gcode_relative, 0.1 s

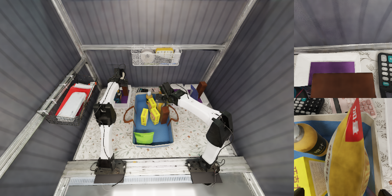R 433 -67 190, 61 11 -79, 3 -99 -12, 82. L 638 269 187, 72 -1 -69, -3 -100 -3, 42. Camera -50 61 797, 63 -1 -77, -2 -100 -1

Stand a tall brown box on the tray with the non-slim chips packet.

T1 G91 G1 X0.8 Y0.1 Z-1.8 A0.2 B-0.2 C-0.1 S81.6
T2 G91 G1 X0.7 Y0.4 Z-3.5 A0.0 B0.2 C0.0 S34.4
